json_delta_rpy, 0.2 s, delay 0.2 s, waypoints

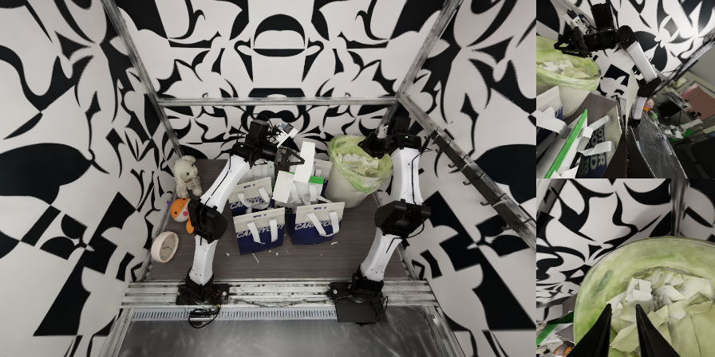R 526 -384 323, 72 13 -68, -33 -80 -50, 31. L 355 -69 404, -28 -95 -11, -79 17 58, 0. Camera -118 61 893, 63 -2 -78, -1 -100 1

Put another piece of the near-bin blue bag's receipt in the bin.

{"right": {"position": {"x": -27.0, "y": 46.8, "z": 40.3}, "rotation": {"roll": 5.0, "pitch": -10.9, "yaw": 2.9}, "grip": 0.34}, "left": {"position": {"x": -0.5, "y": -0.3, "z": 0.1}, "rotation": {"roll": -0.3, "pitch": -0.3, "yaw": 0.2}}}
